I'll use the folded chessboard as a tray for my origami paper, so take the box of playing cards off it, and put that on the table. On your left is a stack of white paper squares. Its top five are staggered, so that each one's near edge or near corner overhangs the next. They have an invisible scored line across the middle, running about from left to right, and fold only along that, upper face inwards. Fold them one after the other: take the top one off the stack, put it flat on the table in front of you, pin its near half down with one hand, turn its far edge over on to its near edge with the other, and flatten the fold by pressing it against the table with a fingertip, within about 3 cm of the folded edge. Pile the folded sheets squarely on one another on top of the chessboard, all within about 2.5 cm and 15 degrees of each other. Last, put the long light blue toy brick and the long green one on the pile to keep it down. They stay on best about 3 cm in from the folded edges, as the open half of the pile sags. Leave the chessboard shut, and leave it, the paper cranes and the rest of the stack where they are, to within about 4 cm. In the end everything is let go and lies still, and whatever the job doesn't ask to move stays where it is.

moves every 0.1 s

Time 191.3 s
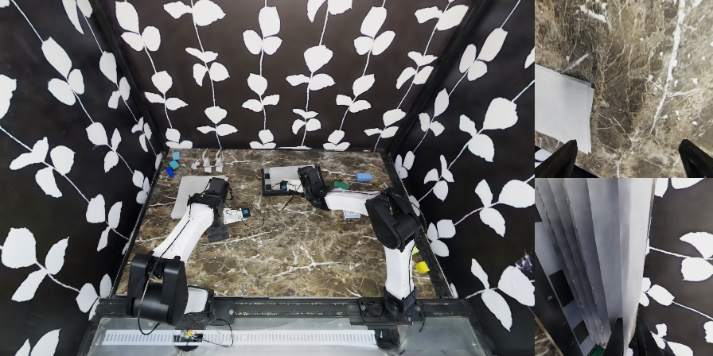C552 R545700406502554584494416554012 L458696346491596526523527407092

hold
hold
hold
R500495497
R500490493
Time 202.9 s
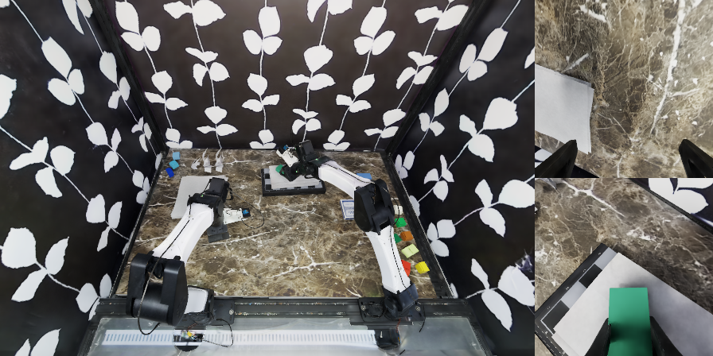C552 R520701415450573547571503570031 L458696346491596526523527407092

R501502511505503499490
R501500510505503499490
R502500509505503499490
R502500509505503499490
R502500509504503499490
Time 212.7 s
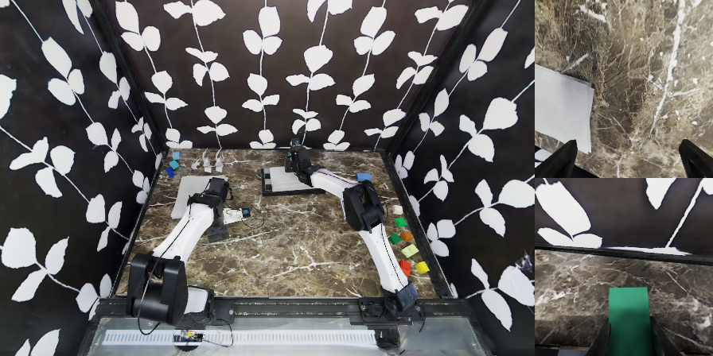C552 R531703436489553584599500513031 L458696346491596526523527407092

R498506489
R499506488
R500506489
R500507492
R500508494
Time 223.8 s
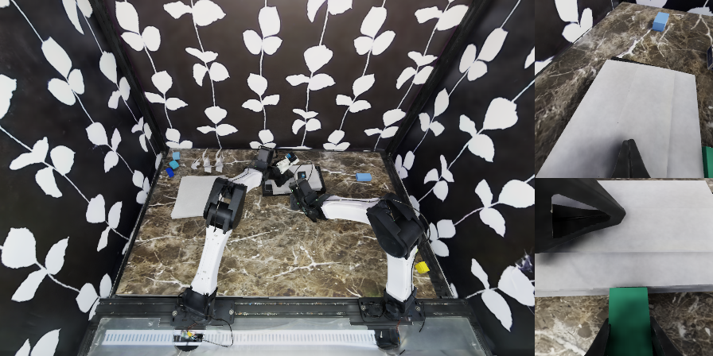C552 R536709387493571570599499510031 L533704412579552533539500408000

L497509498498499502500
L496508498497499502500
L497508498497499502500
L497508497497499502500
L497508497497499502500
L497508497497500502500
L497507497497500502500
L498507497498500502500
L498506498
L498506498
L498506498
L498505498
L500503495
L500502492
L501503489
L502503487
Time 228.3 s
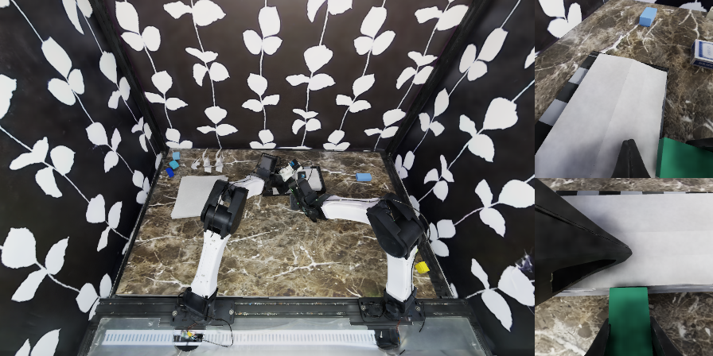C552 R536709387493571571599499510031 L535705402578554533539500408000

R503493482 L501484498
R505489479 L501470498
R504480484 L500458498
R505475488 L500445501
R507473491497501498490 L487441503505496497514
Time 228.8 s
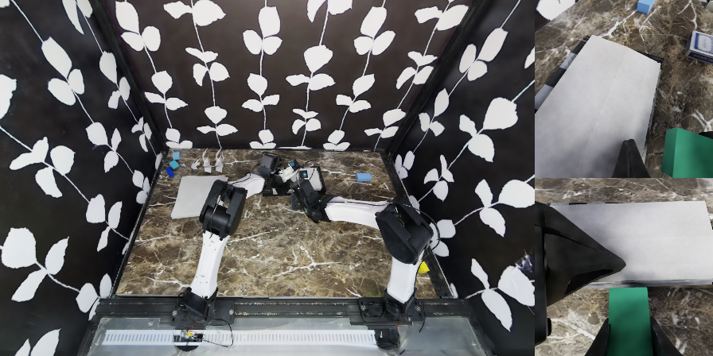C552 R536702384492569572599501511031 L533705398573562528541494409001

R506470494497501498490 L476437505508494495512
R505477495497500498490 L481437507511495493509
R506483496497500497490 L474441510512493493516
R506490497496499497490 L470448509513492493516
R505490499496498497490 L466452506512492493509
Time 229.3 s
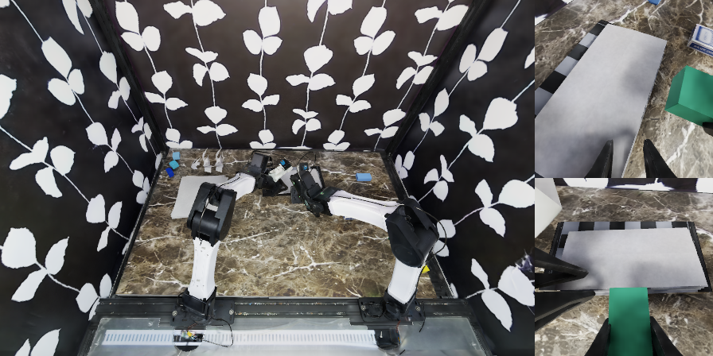C552 R535693385492568573599501511031 L521702394568566532549491414027

R502492505497497497490 L464449509514491493517
R500495509497496498490 L464444513516491492517
R500500512496495497490 L465444512517491493509
R498509514495493497490 L465445512517491493517
R496517514493492496490 L465447512517491494517
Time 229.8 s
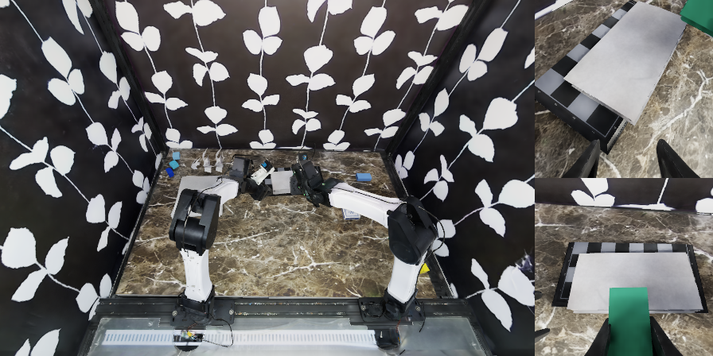C552 R533686391489566575599502513031 L504700391562568539560491421051

R495519514493492496490 L465449512517491494509
R491518515494491496490 L464450512517491494517
R488516516494490497490 L463450512517491495517
R487516516494490497490 L463451513517491496509
R486518516494490497490 L462451512517492496517
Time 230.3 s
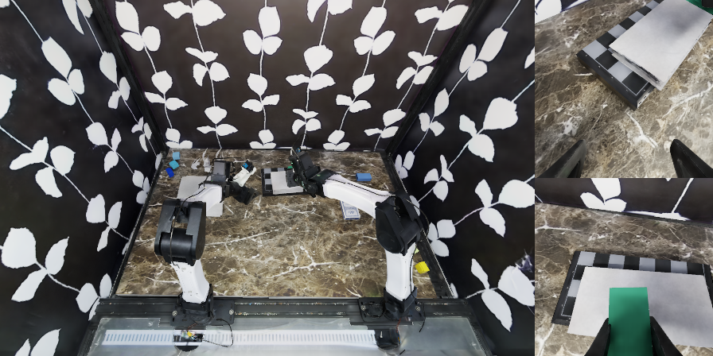C552 R529687401484566573598501521031 L487698388555568548571491430076

R486520515494490497490 L464453511517492497517
R486521513494490497490 L467455510516493497509
R490520508494491497490 L476457510516496497500
R491521507494492497490 L488458512516499498500
R492521506494493497490 L498460513516501498500
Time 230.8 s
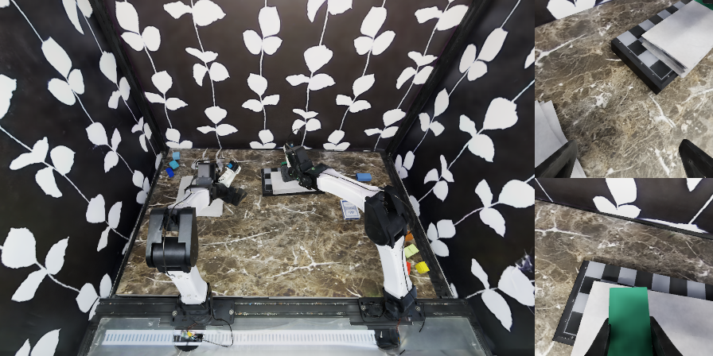C552 R523688409477566571595500531031 L473696387548568555579492440092

R492521507494493497490 L503460513516503498500
R494523504494494497490 L504460514516503498500
R497522500493495497490 L504459514516503498500
R500523497494496498490 L504459514516503498500
R501523496494497498490 L504462514515503498500
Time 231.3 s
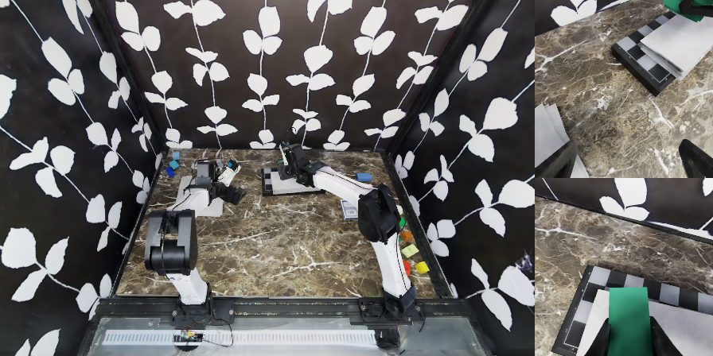C552 R520690412475567570594499535031 L473692387549566558579495439092

R502525496494498498490 L504470514513502498500
R502528496494498498490 L502481512509502498500
R502529496495498498490 L501488509506501499500
R502525496495498498490 L500492506503500499500
R502523496495498498490 L499497504
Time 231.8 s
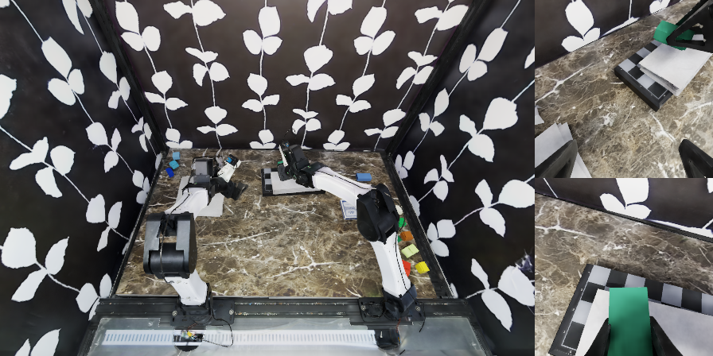C552 R520692412474567569594499535031 L474686390551559562577499437092

R503523495495498498490
R503523495495498498490 L499502500
R503522495495498498490 L499503499
R503523494494499498490 L499503499
R503522495495499498490 L499503499
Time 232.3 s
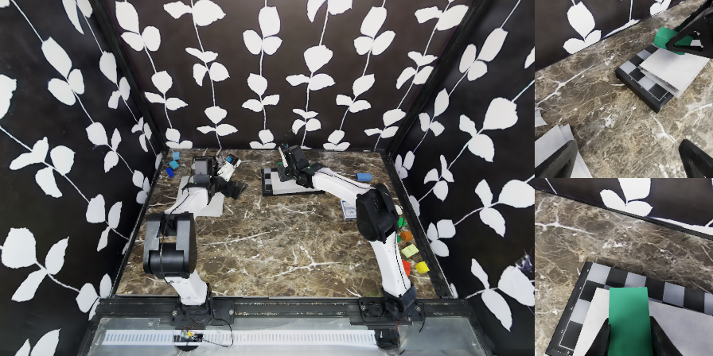C552 R520695412474568568593499536031 L474685390551558563578500437092

R503516495496499499490 L499503499
R502508496 L500503499
L500503499
R499496501 L500503499
R499496501 L500503499
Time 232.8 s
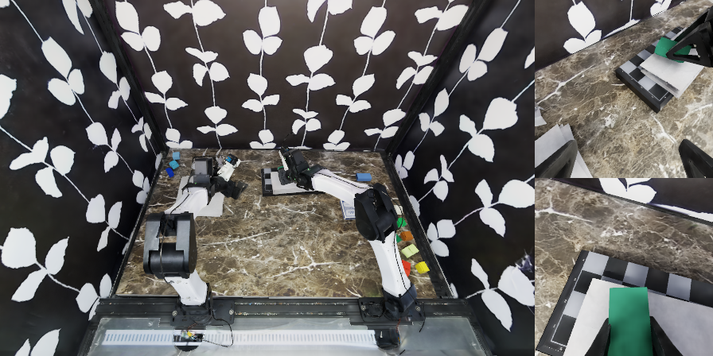C552 R521699410474571565593500537031 L474685390551558563578499437092

R499496501 L500503499
R499496501 L500503499
R499496501 L500503499
R499496501 L500503499
R499496501 L500502500
R500496501 L500502500
R499497501
R499497501
R500497501
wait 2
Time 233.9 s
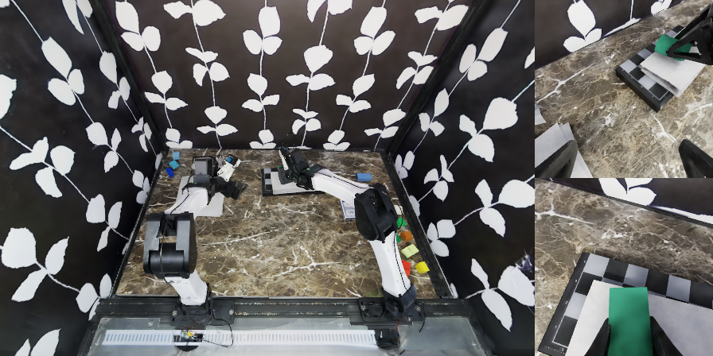C552 R520698411474571566593500537031 L474686390551559563578499437092

hold
R500502500
R500505500
R500507501
R500510501
R500513502
R500515502
R501515501
R501515500
R502514499
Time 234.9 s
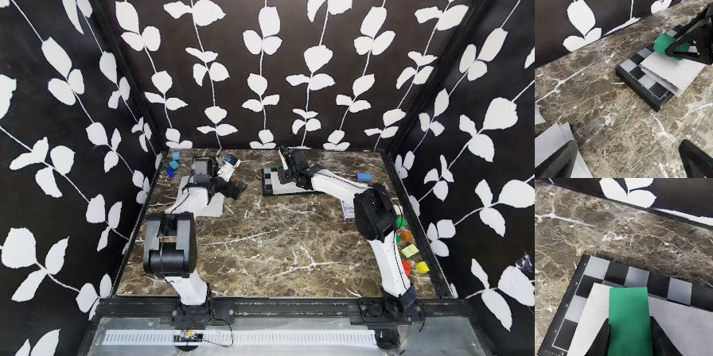C552 R520698411473570567593500537031 L474686390551559563578499437092

R502514499
R502514499
R502513499
R502510499
R501504500
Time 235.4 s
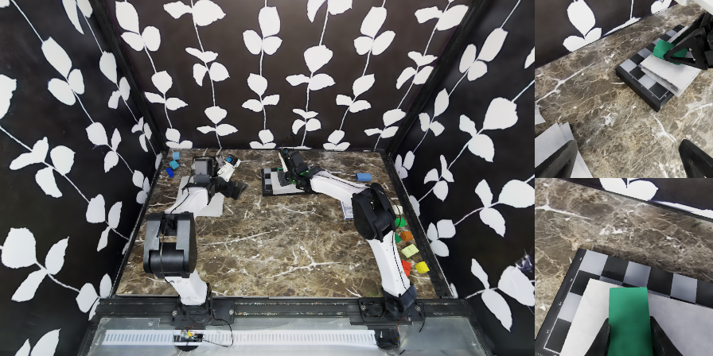C552 R520702411474571566593500537031 L474686390551559563578499437092

R501500500
hold
hold
hold
R500499499499500499521
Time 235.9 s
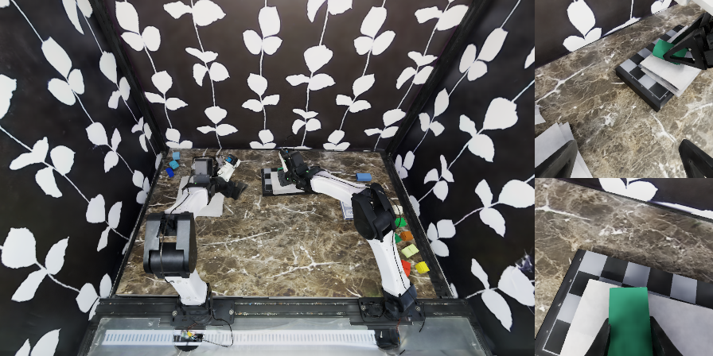C552 R520702411474570566593500537033 L474686390551559563578499437092

R500499499499500499521
R500499499499500499516
hold
R499498500
R499497501
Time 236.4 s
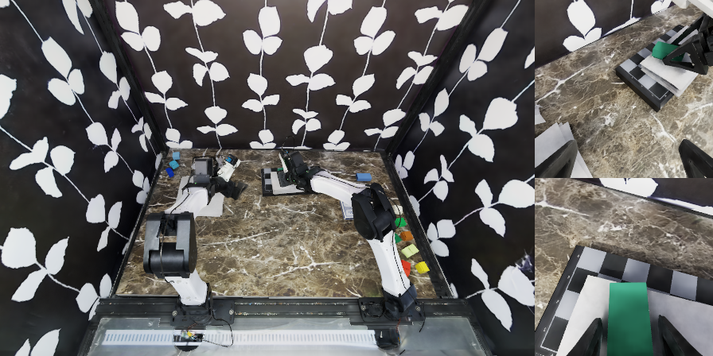C552 R521702411475572565593499537051 L474686390551559563578499437092

R498496502
R498496502
R500482499
R502468495
R503454493
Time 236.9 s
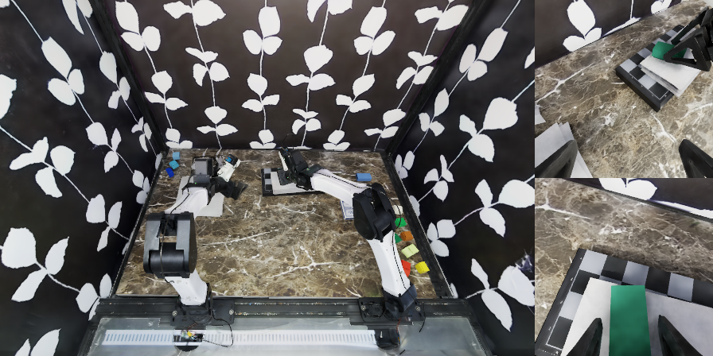C552 R521700411475572565593499537051 L474686390551559563578499437092

R504441491
R519443490503504502500
R533449490503509502500
R536463491503510502500
R545479494501513501500
